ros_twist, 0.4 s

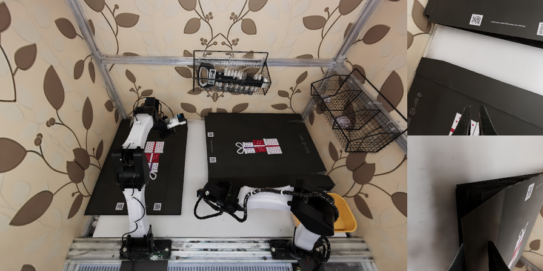R 249 -15 55, 68 0 -74, 74 2 68, 22. L 495 219 167, 32 -48 -82, -93 -31 -18, 9. Camera -123 79 885, 64 -1 -77, -1 -100 1

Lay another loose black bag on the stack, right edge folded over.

right_twist: {linear: {x: 0.034, y: 0.005, z: 0.083}, angular: {x: -0.02, y: -0.06, z: 0.00}}
right_gripper: {position: 0.000}
left_twist: {linear: {x: 0.000, y: 0.000, z: 0.000}, angular: {x: 0.00, y: 0.00, z: 0.00}}
left_gripper: {position: 0.008}
